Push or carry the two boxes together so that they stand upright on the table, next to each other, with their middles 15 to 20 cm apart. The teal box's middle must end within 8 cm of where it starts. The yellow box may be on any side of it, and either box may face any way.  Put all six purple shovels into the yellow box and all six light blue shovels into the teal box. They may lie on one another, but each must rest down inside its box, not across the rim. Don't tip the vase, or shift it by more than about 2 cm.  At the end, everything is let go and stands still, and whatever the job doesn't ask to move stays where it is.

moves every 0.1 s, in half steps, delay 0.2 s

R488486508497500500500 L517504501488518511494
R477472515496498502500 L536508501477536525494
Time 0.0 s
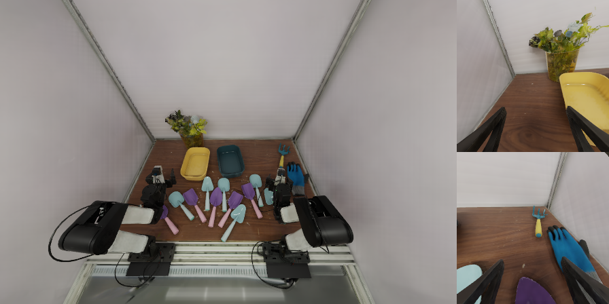C550 R572683356526528593597490476092 L408669357482507598598514517092

R450448539480490509489 L551510501466554534491
R426436555462484515489 L564512504460566542494
R400462568438476521484 L574524504452572546491
R383516559416470524490 L581538500446576549493
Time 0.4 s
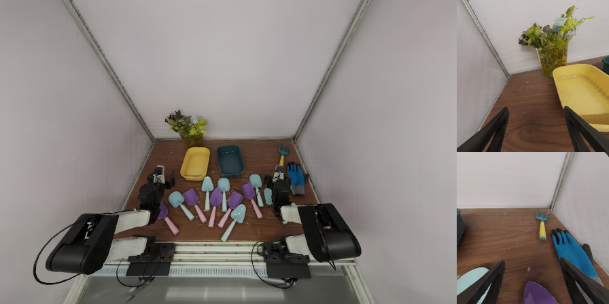C550 R568676361522530593597491479085 L411668357495515599597524501082

R374576549398466522485 L580546491444578549490
R370598538393464523490 L575548484444578549494
R369586532397464524486 L572542479445578548491
R371564531403466526491 L570546475445578548493
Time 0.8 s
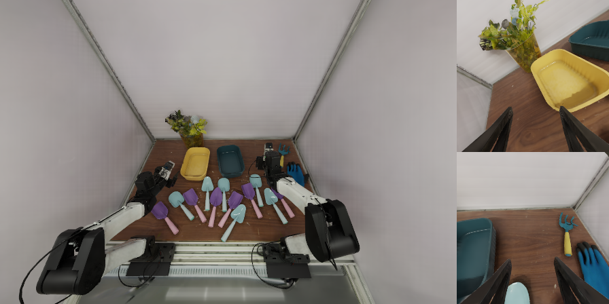C550 R552666377507550586600497494069 L420669359519535592586540468071

R381548521414470525489 L571548471443578546490
R394544506422472521493 L572544466445578548494
R420542483435478516493 L570540462446578546491
R441534474446482512500 L566534458446576546494
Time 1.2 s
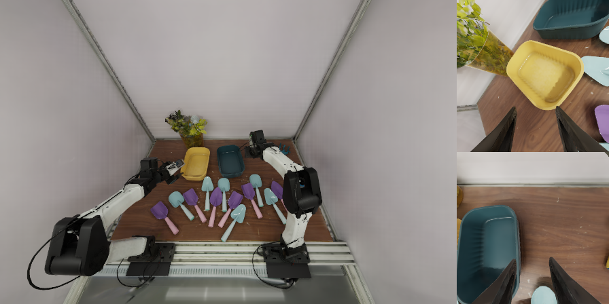C550 R530674393484582554599511511052 L430673361537565567553544428058

R465526463460490508500 L554532457449570543492
R480516465472494505500 L545530455450566542495
R488512467482496503500 L521524455462544531500
R489508478489498501500 L504518457473526520500
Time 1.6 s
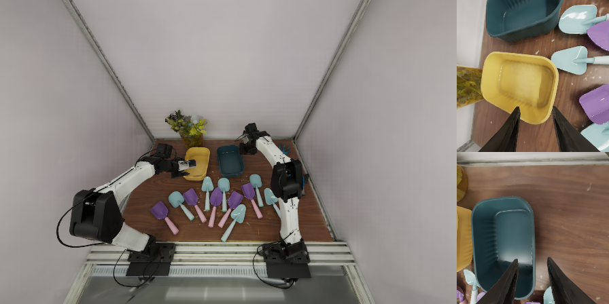C550 R522677395476590536597520516047 L441675361540583540518535408049

R490504487493498502500 L492512460481512510500
R490504490494498501500 L495504472488508505500
R489502491 L497500485493504502500
R489502491 L500498490494504501500
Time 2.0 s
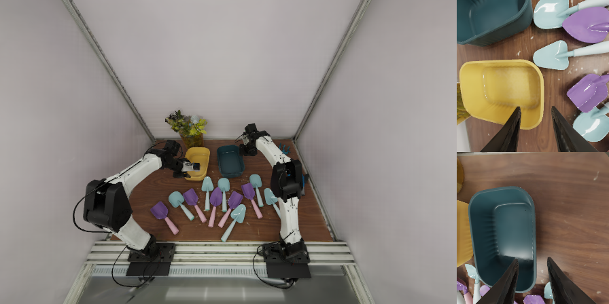C550 R522678392475592530597521515047 L444678357535591521498523403046

R491502492 L501496493
R489502494 L501496493
R489502494 L502496494
R489502494 L502496494
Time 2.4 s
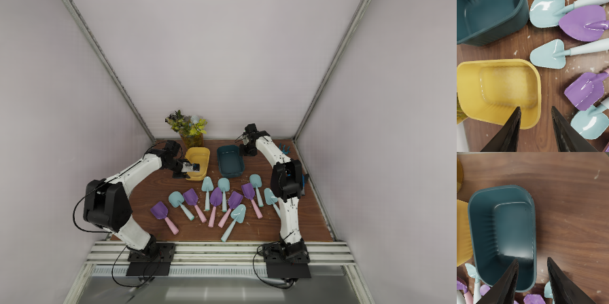C550 R522679391475592530597521515047 L443679356534592519496522402046

R489502494 L502496494
R489502494 L503496497
R491502495 L503496497
R494502498 L501496498
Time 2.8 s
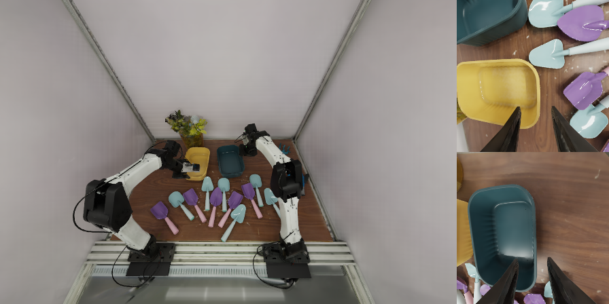C550 R522679391475592529597521515047 L443679355534592518496521402046

L501496498
L501496498
L504496498
L504498498
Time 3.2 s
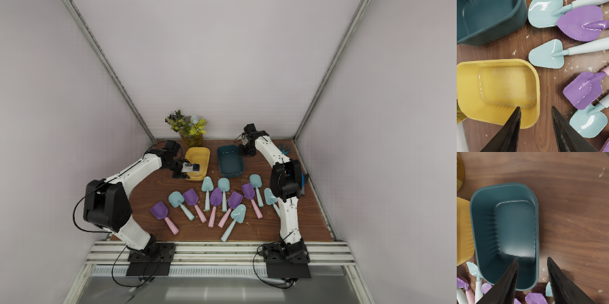C550 R521679391475592528596522516047 L443679355534592518496521402046

L504498498
L503500497
hold
R499524507 L505524507
R499546514 L508548515498500499500
R499570514 L508572515
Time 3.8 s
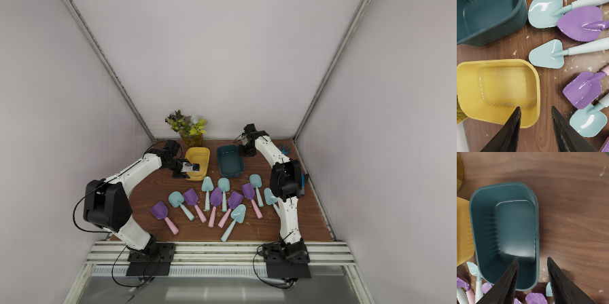C550 R521679391475593528596522516047 L443678355534592518496521402046

R500586510 L505584509
R502576504 L503574503
R501556508 L503556505
R498528512507500504460 L504532508507498498460
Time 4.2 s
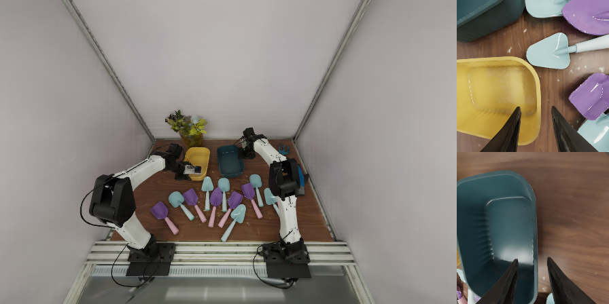C550 R521688391475593526596522515047 L444688356533593516496519402046

R498512512507500504460 L503518505505500497460
R501508508504500501473 L502512501501500498473
R502506504504500501494 L503510500501500498492
R502506504504500501494 L503510500501500498492
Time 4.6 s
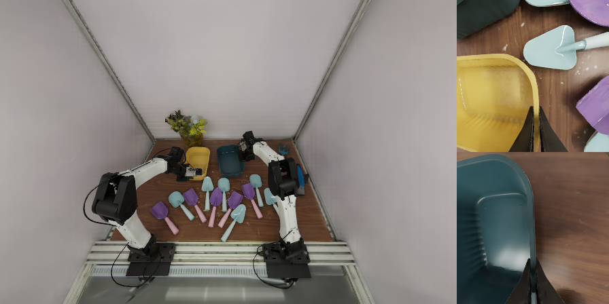C550 R520693392474593527596522515007 L444693357534592518496520402008

R502506504503500500495 L503508500501498498492
R503490503 L502492494
R503476503 L502478488
R505444504 L504448480
R505416504 L506418468
R516406503506508502495 L532404480503500500492
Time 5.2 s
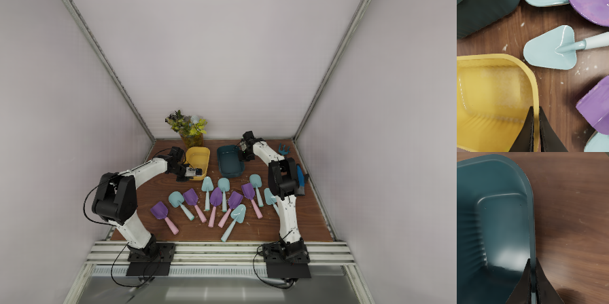C550 R520692391474593526596522515007 L444692357534593517496520402008

R529414496504514501495 L560396503507502498492
R547444481500524500495 L587420530509502495492
R553444479504530501495 L596450541507500495492
R561446486512534502495 L592490553
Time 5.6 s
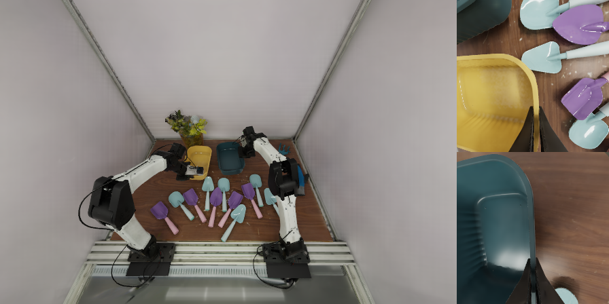C550 R520685391475593525597522513007 L449682354533593516493519402008

R563454490514534501495 L587514561497496500492
R547488506517528501495 L562540557
R533518514517522501495 L541552547504494498492
R519532518517514501495 L521556531507494498492
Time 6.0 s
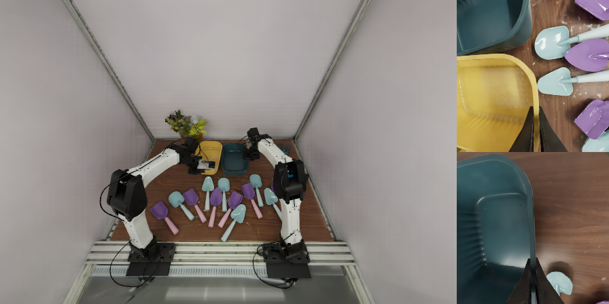C550 R528684386480595525598521498007 L464681362534593514490518402008

R512530523519508503495 L512554526508496496492
R510512529520506504495 L509546520508496496492
R512510520514506501495 L510536519509496495492
R512504510510504500495 L508522515508498496492
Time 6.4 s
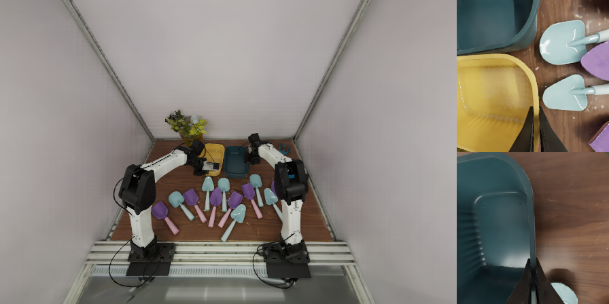C550 R530693386481594528597521493006 L467690364533594513491517402008

R513502506508504499495 L507516511505498497492
R513502503506502499537 L505512507504498498535
R513502500504502498537 L505512507504498498535
R514500499503502497526 L505512504501498498525
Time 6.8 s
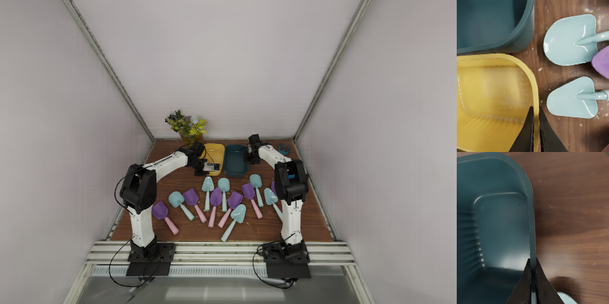C550 R530693388480593532597523493011 L468692366534593516492519402012

R514498499 L501514498
R514498499 L501516496
R513498500 L501516496
R513498500 L501516496
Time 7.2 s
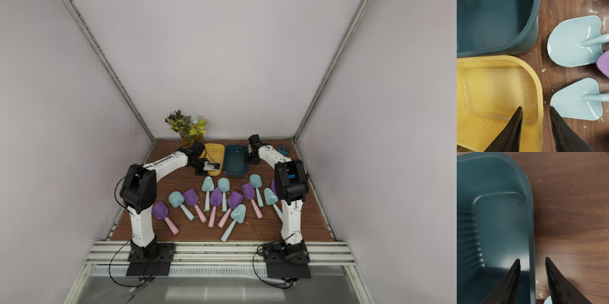C550 R530694388480593532597523493042 L468692367535592517492522403041

R514498499 L501514496
R514498499 L501514496
R517470498 L499486492
R520442498 L499456489
R525396482505498497500 L498418477498484499500
R530354467509494495500 L497382472498470496500
R529366412513486490500 L491378451499442492500
R522394367516478487500 L487386440500422490500
R518444331514474483500 L479424422496406489500
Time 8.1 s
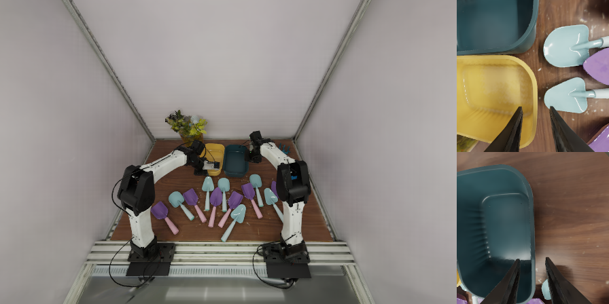C550 R531684385480593532597523494042 L468686364533593517499518402041

R511480324514470480500 L473464413490398490500
R504492335517470480500 L470488418490392490500
R504490345521470481500 L469490425495388488500
R506492355525472482494 L468482432500386487500
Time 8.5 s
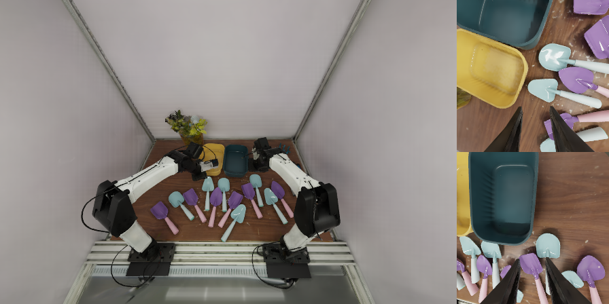C550 R533674358481593532598518507042 L466675350526593526537516408041

R508502356525472482494 L468478435503386487500
R512542395521476481495 L465480432503384487500
R515576432517480483500 L460486426499384489500
R516584477514488486500 L453492419498382490500
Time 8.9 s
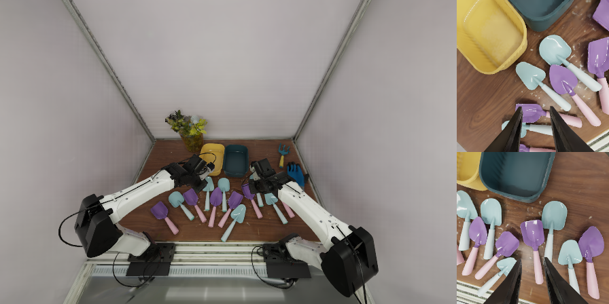C550 R532674334481591536597511522037 L465675339516593532571512431041

R512570502515490489500 L450496417498382490500
R503526521519492495500 L447512420496382492500
R498504524520494498500 L446526424498382493500
R500498518515496497500 L451550444498382493500
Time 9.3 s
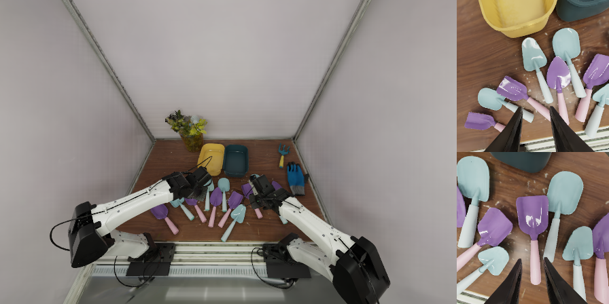C550 R534687323485592535595504532036 L463674324501594534598506479041

R504500511513498497500 L457566461499384494500
R508504506508498496500 L464570481500396497500
R507504504508498496500 L471566491500410500500
R509504502507498495500 L480538499504438498500
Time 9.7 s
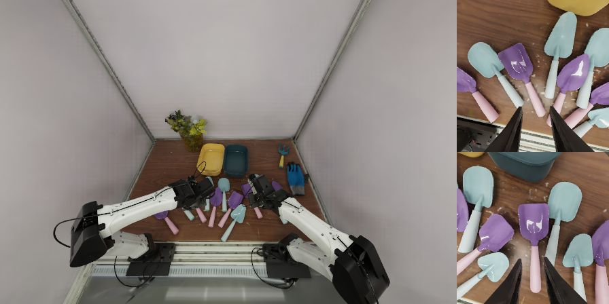C550 R533687325483590539594503533036 L458682315488596527595503531041

R509506502507500495500 L486516501506462499500
R509506502507500495500 L486504499504480501500
R509504502507500495500 L486504499503488503500
R509506502505500497500 L484504497502492504500
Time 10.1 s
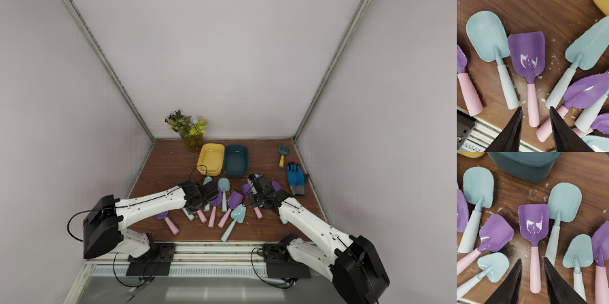C550 R532687325483590540594503533036 L458688315483596523583501556041

R509506502505500497500 L484502497502494504500
R509506502505500497500 L483504496501496506500
R509504502505500497500 L483504496501496506500
R509506502505500497500 L483504496501496506500
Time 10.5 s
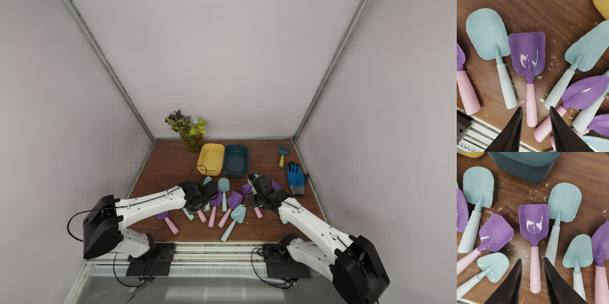C550 R532687325483590540594503533036 L458688315484596523581500558041

R509504502505500497500 L481504497501496506500
R507502504507500498500 L480504496501496506500
R507502504507500498500 L481502495501496506500
R507500504507498498500 L481502495499496507500
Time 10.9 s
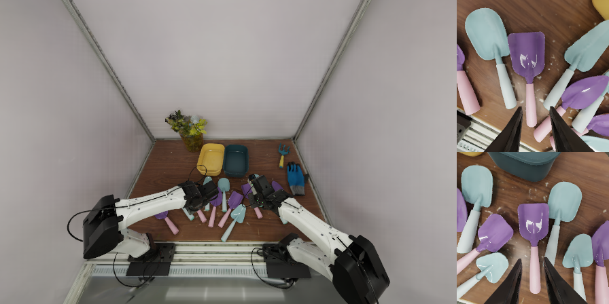C550 R533687325484590540594502533036 L458688315484596523581499559041

R507498504505498497500 L480502496501496506500
R507498504507500498500 L480502496501496506500
R507498504507500498500 L481502495499496507500
R507498504 L481502495501496506500
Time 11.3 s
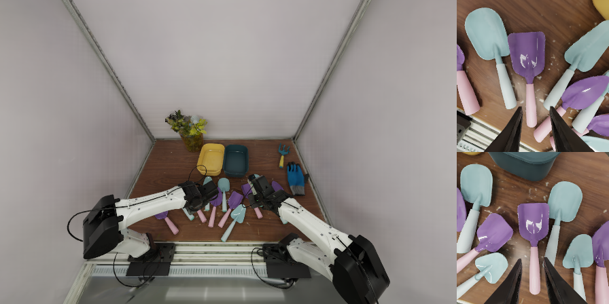C550 R533688325484590540594502534036 L458688315484596523581500559041

R507498504 L481502495501496506500
R506498502 L481502497501496506500
R506498502 L481502495499496507500
R506498502 L481502495499496507500
R503498503 L480502496501496506500
R503498503 L481502495499496507500
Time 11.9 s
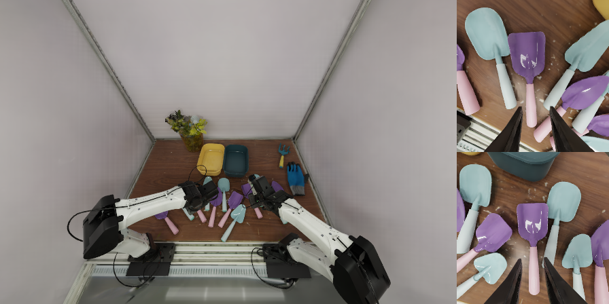C550 R533688325484590540594501534036 L458688315484596523581500559041

R503498503 L481502495499496507500
R504498501 L481502495499496507500
R505522504 L480502496499496507500
R502548507 L481502495499496507500
R502568507 L483502496499498507500
R500574510 L481502495499498507500
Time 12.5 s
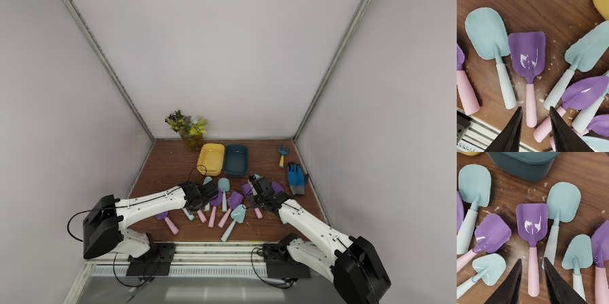C550 R533689325484590541594501534036 L458688315484596523581499559041

R496554515507502501500 L483502496499498507500
R493534521510502503500 L481502495499498507500
R492512522512502505464 L483502496499498507500
R493502518509502505464 L483502496499498507500
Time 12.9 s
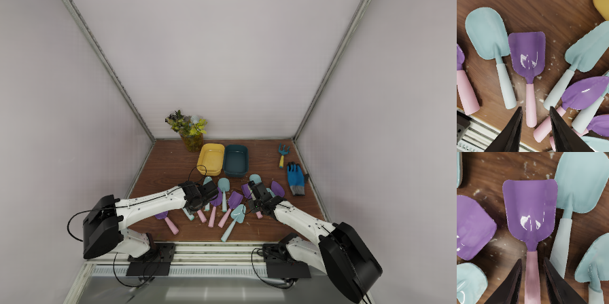C550 R535701323486591538594500534036 L458688315484596523581499559041

R495500512506502502483 L483502496499498507500
R498502506504502501483 L483502496499498507500
R500486503501502498483 L483502496499498507500
R502468501 L483502496501498506500
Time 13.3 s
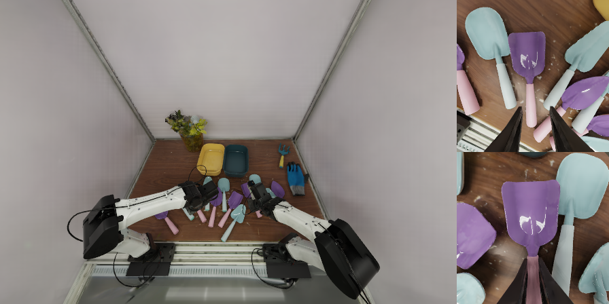C550 R533702325485589542594500534018 L458688315484596523581499559041

R502430501500502500490 L484502497501498506500
R498392506 L489500501
R487360515502508510490 L493496502
R482354516497514513490 L495496503
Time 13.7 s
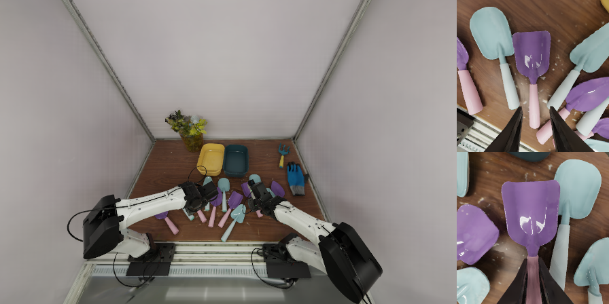C550 R533697326485589543594500534018 L457689314482596522580502559041

R452398539493518515490 L495496503
R423442561489520517490 L495496503
R397488581487520518490 L495496503
R387502596491522521490 L496496505
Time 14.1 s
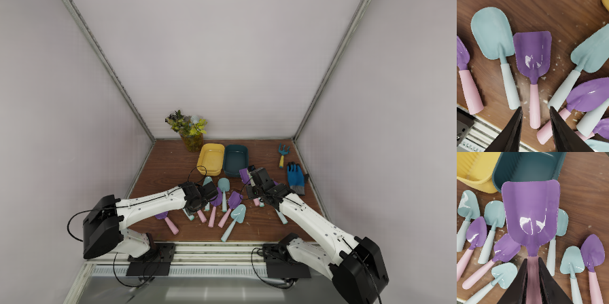C550 R527675334480585549595506529018 L457689314481596522580502560041

R378488612501524527490 L496496505
R370476626507526532490 L497496503
R366474630510526532490 L497496503
R367478629510526532490 L497496503
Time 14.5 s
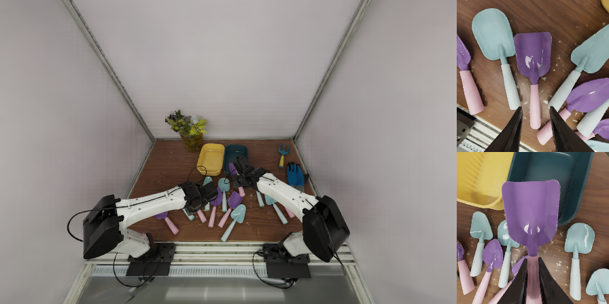C550 R510678348479588543597513521018 L456689314481596522580502560041

R370482626509526530490 L497496503
R374484624507526529490 L497496503
R374484624505526528490 L497498503
R376486621504524527490 L497498503
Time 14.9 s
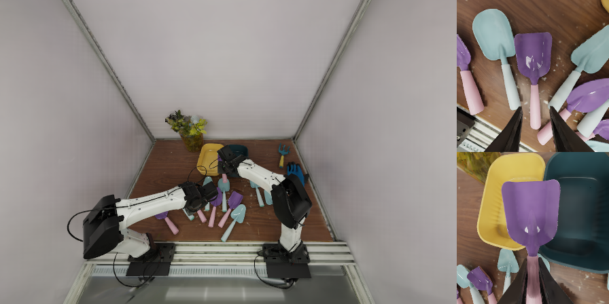C550 R489677368472583548596525511018 L456688314481596522580502560041

R393494604501522521490
R411502585499522517490
R439510558495518512490
R457514540494516508490
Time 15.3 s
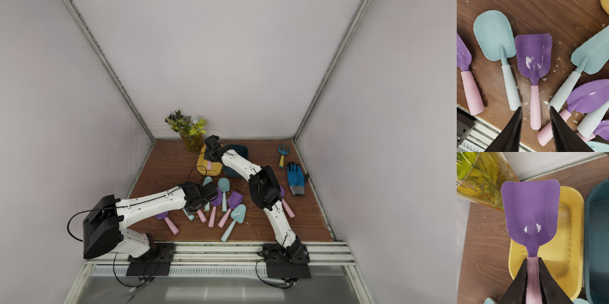C550 R468675388466576555592539504018 L456688315480595523580502560042

R482514516492510501490
R497514503491508498490
R508516494493506496490
R507514495495504496490
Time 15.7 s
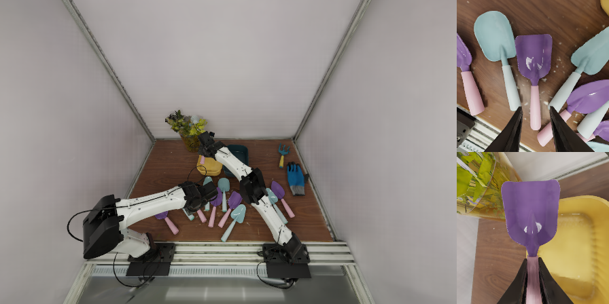C550 R460675396464574557590544499018 L456688315480595523580502560042

R504512498
R504510498
R504510498
R504510498
R504510498
R504510498
R503508500
R503508500
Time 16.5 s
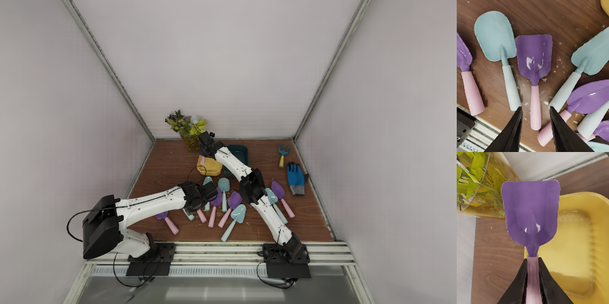C550 R460676395465576556590544497018 L456688315480595523580502560042

R503508500
R503508500
R503508500
R503508500
R503508500
R503508500
R503508500
R503508500
R501508498
R501508498
R501508498
R501508498
R501508498
R497526503501502493490
R492548506505502488490
R491576508507504482490
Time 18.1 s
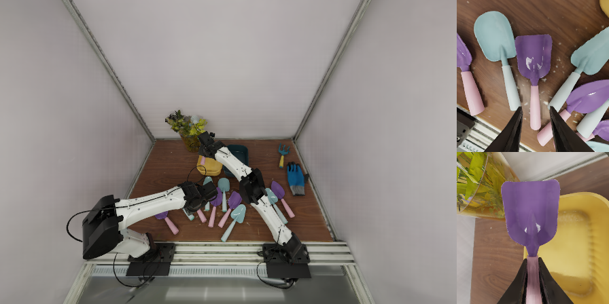C550 R460676395466576556590543497018 L456688315481595523580502560042

R491596508511502478490
R494596508510500482490
R497586510509500489490
R496558517510502498490 L502524501
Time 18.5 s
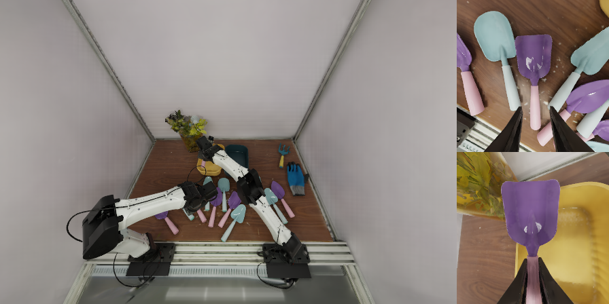C550 R460683395471577557593537496018 L456688315481595523580502560042

R495536522510502500490 L503550503
R493516521509500502519 L503572503
R494512516507500501519 L506584505
R498514512506500499516 L511574506
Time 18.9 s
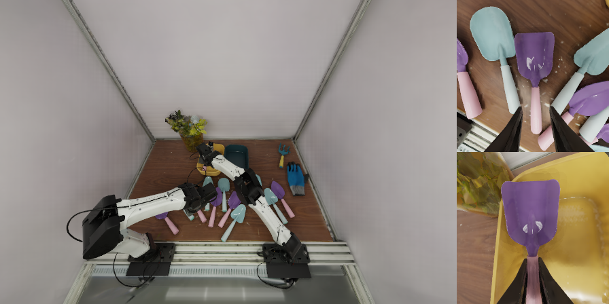C550 R460695395475578558594533497019 L455692314481595523580502560042

R501516508 L512558507
R504490501 L512532510503500497460
R507458495 L511520509503500497460
R517406483501498496500 L506514505500500500480
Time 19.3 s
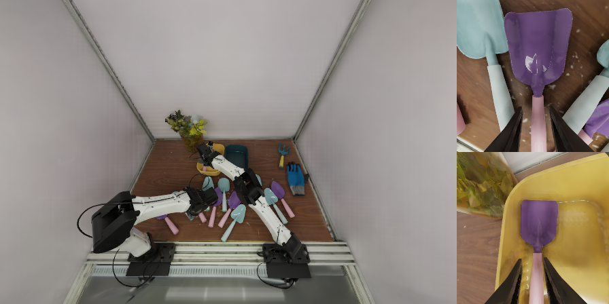C550 R459694396474576559594534497035 L455702314480595523580502560031

R524356471499496494500 L502514501499500502482
R557334446501490493500 L500496500499500502482
R591336422501486493500 L500478500499500502482
R625386399498484490500 L500438500499502502490
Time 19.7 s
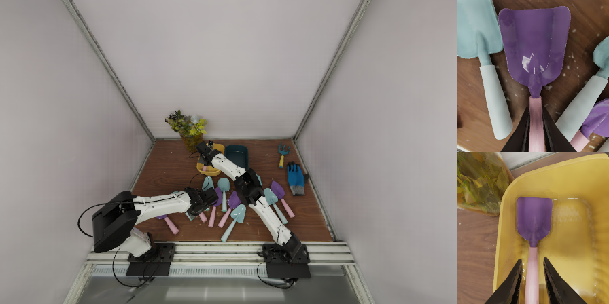C550 R462690393477579556595530497035 L456702315482595524580500560019

R634432401498482490500 L502398501499504502490
R637474411495482491500 L512360526501518498490
R634490416495480491500 L512346541501532498490
R629484417496478492505 L515392582499542504490
